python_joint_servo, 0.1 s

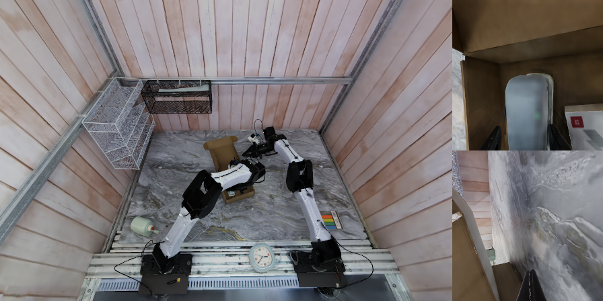R joints 11 166 151 -55 -62 15, 541 -47 34, -1 89 -45, 13 -44 -89, 0. L joints -49 133 106 -70 -30 -61, 338 45 33, 30 42 -86, 24 -90 -36, 47. Camera -121 61 878, 64 0 -77, -1 -100 -1
right.servo_j([0.197, 2.898, 2.641, -0.964, -1.073, 0.270])
right.gripper.move(0.000)
left.servo_j([-0.859, 2.326, 1.844, -1.224, -0.523, -1.073])
left.gripper.move(0.047)

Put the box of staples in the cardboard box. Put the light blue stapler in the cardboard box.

left.servo_j([-0.865, 2.299, 1.855, -1.230, -0.522, -1.070])
